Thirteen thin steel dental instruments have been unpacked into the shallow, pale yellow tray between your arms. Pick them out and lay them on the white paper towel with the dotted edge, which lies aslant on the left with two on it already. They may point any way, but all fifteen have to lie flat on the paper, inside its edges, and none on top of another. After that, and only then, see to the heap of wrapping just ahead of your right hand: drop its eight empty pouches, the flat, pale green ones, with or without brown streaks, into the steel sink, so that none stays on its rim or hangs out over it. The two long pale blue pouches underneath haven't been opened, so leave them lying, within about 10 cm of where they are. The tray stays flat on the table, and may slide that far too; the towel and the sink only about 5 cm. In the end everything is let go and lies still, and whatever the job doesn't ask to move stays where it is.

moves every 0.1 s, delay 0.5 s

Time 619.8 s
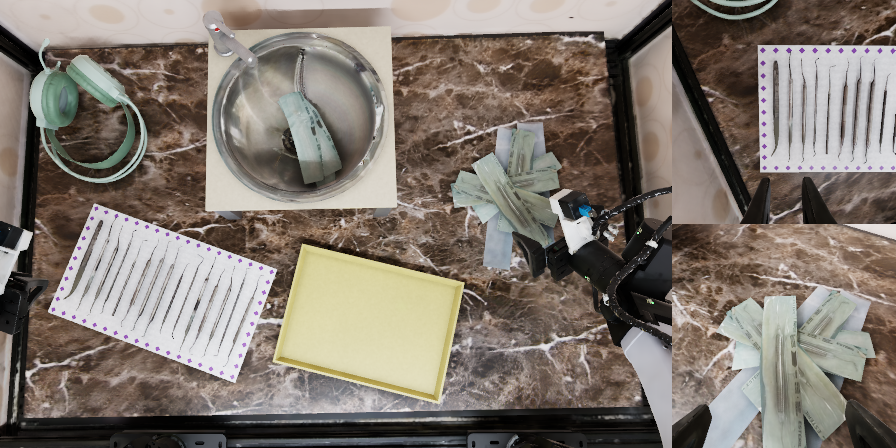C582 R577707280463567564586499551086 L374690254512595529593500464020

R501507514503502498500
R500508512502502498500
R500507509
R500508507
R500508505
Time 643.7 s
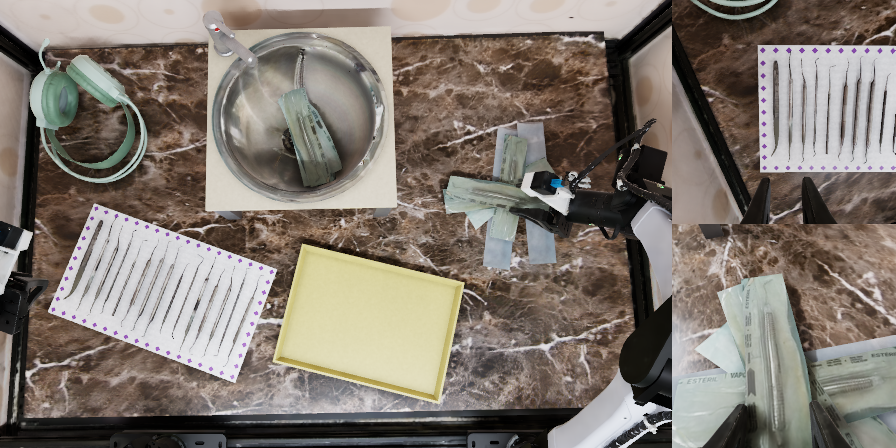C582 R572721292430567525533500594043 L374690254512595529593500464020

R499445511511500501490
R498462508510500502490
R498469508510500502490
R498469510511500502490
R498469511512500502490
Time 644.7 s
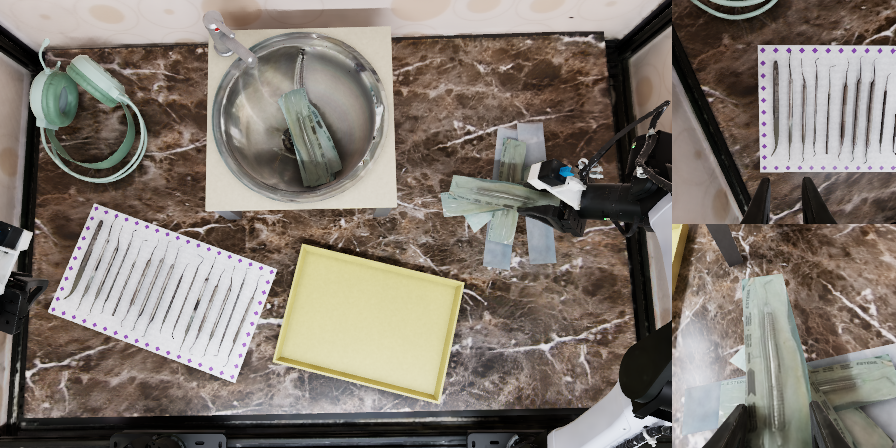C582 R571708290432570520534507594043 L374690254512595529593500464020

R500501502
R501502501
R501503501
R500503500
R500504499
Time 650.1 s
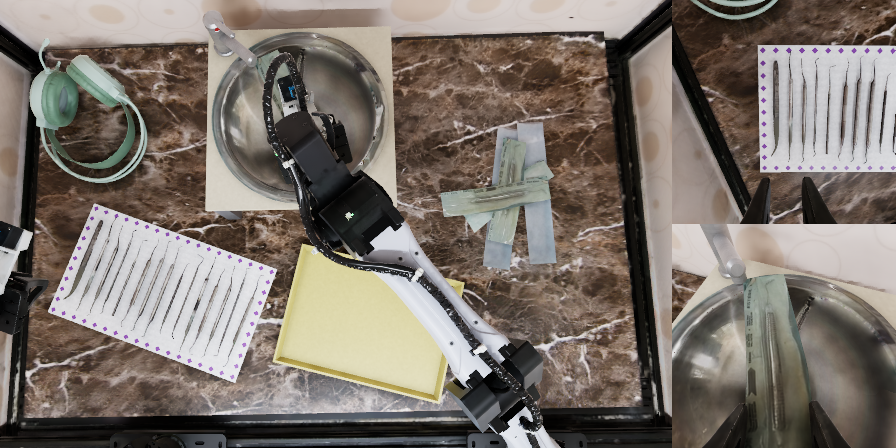C582 R478680314477567571595499532043 L374690254512595529593500464020

R500495511507505501490
R501495511507505501490
R501495511507505501490
R501496509506504501490
R500498507504503500490
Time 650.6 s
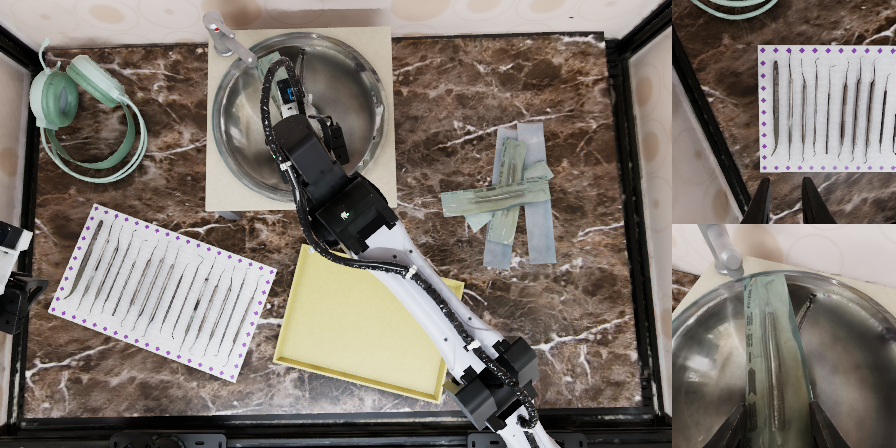C582 R477682314477566571595499532043 L374690254512595529593500464020

R500499504
R499499502
R499496501
R499494500
R499494500
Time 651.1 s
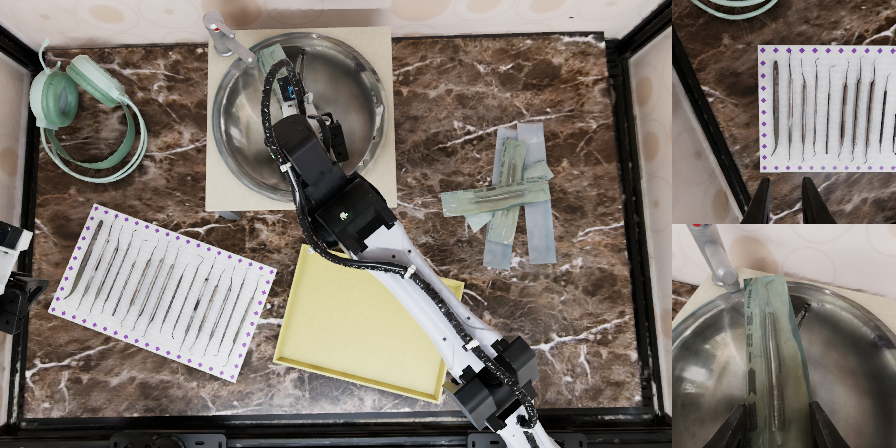C582 R477681317480563575596497528042 L374690254512595529593500464020

R499494500
R500494500
R500495500
R500497500
R500498499
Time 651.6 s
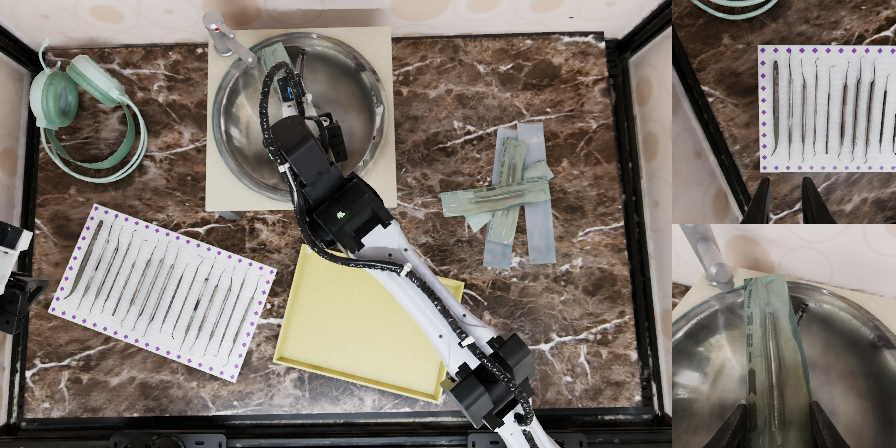C582 R477683317481562576596496527042 L374690254512595529593500464020

R500498499
hold
hold
R500500499499500500540
R500500499499500500540
R500500499499500500539
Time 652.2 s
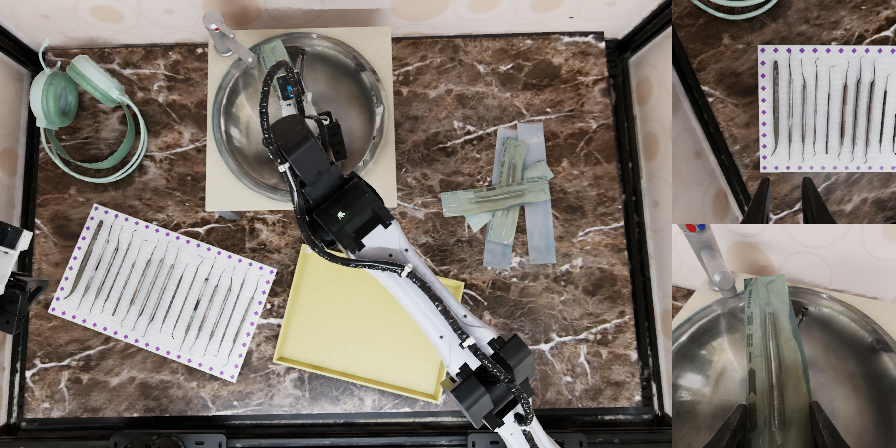C582 R477681317480562576596497527042 L374690254512595529593500464020

R500501499499500500514
R500502499499500500507
hold
hold
hold
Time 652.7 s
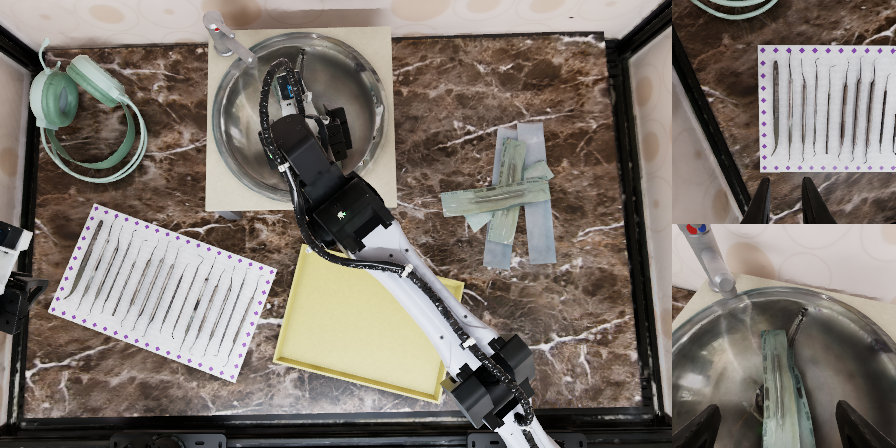C582 R477681317480562576596497527087 L374690254512595529593500464020

hold
hold
R506492493499506501500
R513482486498512501500
R525472479497519502500
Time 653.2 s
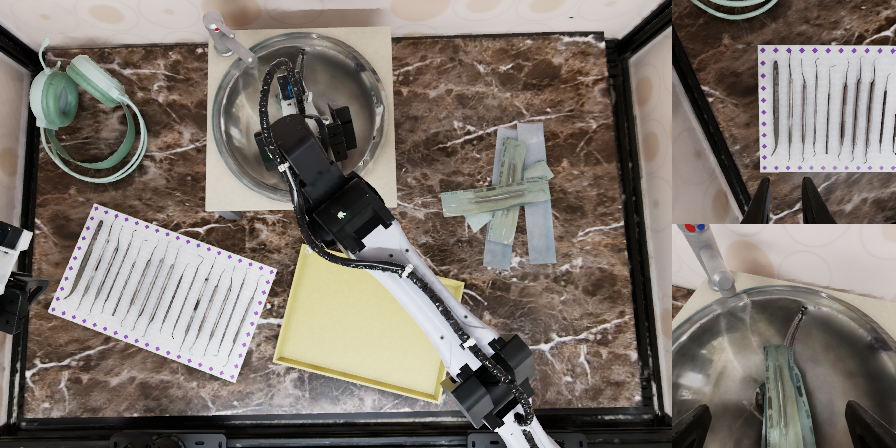C582 R477681317480562576596497527094 L374690254512595529593500464020

R536461475498524502500
R547456477499526503500
R555453480500527504500
R548461485501523503500
R552475487499523501500
R556488488497524500500
R551494490497520499500
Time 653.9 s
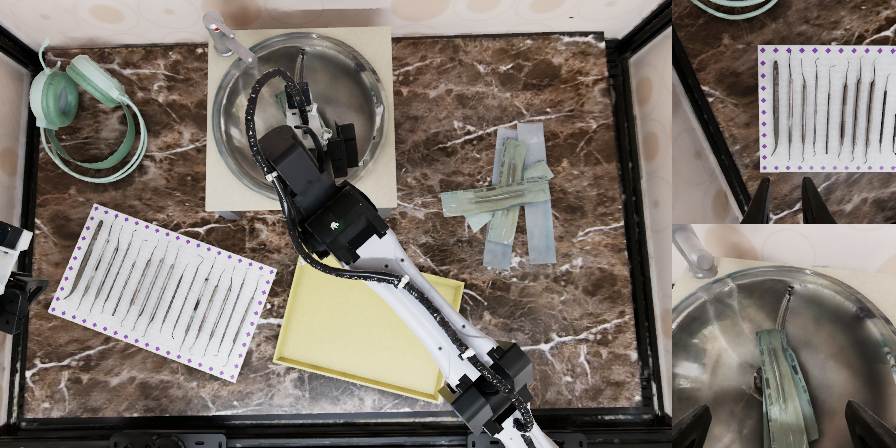C582 R482680310493568573599499510094 L374690254512595529593500464020

R556494491497522499500
R560491491498523500500
R554489492499521499500
R557490491498522499500
R558491490498523499500
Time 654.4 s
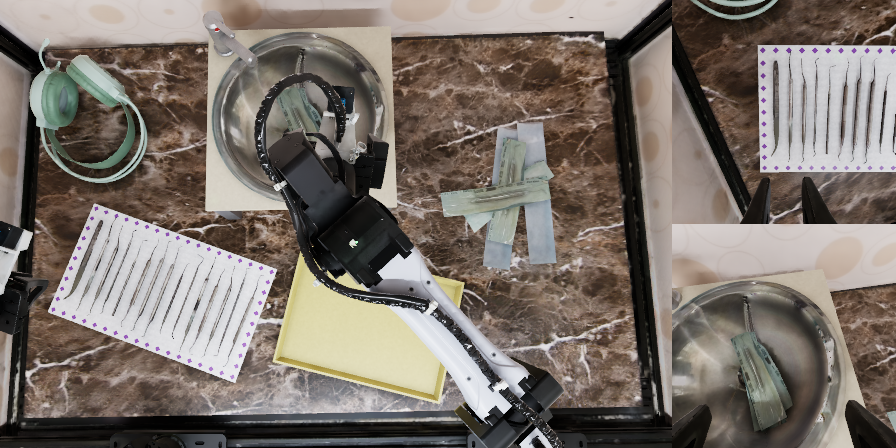C582 R494672304507569572599504486094 L374690254512595529593500464020

R552491490498520499500
R555490489499521499500
R558490488499522499500
R552491488499519498500
R555496487498521498500
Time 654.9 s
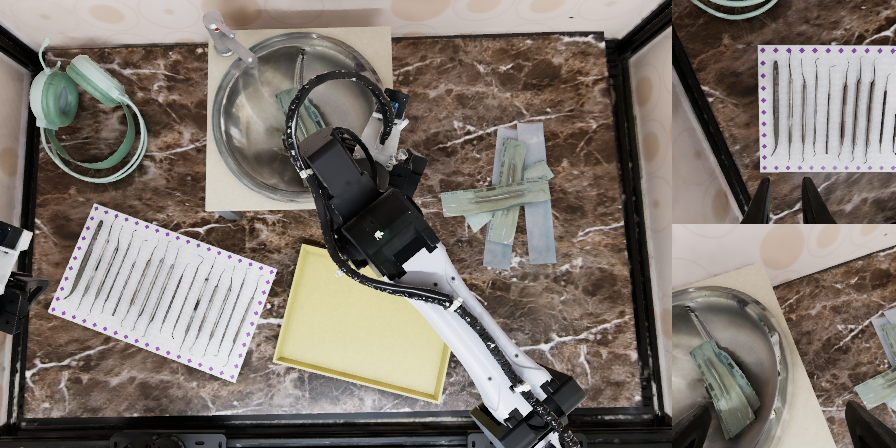C582 R508673302521573565593505464094 L374690254512595529593500464020

R556502486497522497500
R550502486497519497500
R550507485496520497500
R551511484496522497500
R544509484497519497500
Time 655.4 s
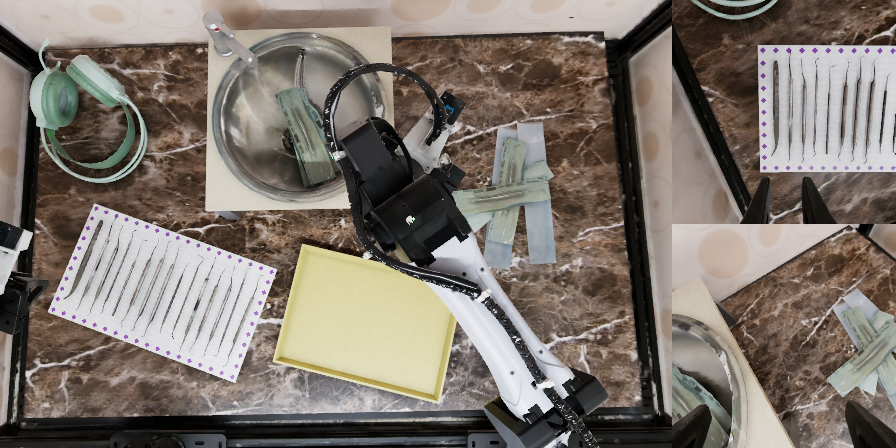C582 R522673301532576557582507444094 L374690254512595529593500464020

R543515484496520497500
R541521484496521497500
R536519485496518497500
R535528484495519496500
R533536484493521497500
